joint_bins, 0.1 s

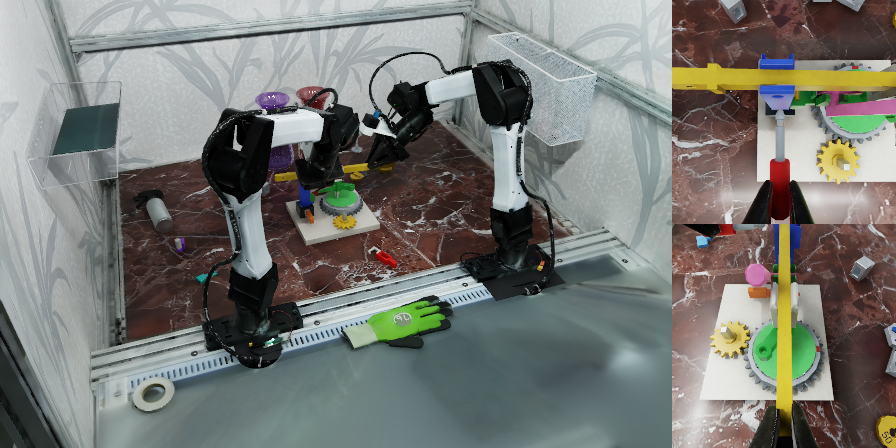R joints 14 106 78 -46 -48 -71, 347 -90 129, -2 76 -65, 100 3 1, 10. L joints -50 86 68 -51 -24 -47, 264 89 145, 51 2 -86, 2 -100 -1, 12. Camera -805 397 861, 76 -26 -60, -32 -95 0

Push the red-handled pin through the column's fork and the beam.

128 128 128 128 128 128 0 129 130 130 126 129 129 0
